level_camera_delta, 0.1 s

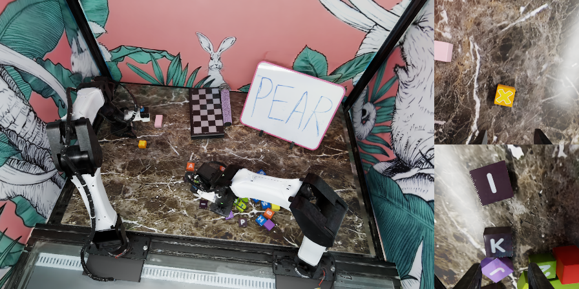R 33 870 298, -5 100 6, 37 -4 93, 41. L -311 811 571, 34 94 5, 17 -1 -99, 40. Camera 920, 2 84 54, 100 -2 0

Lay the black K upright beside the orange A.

R493512498496496499501 L500500500500500500501
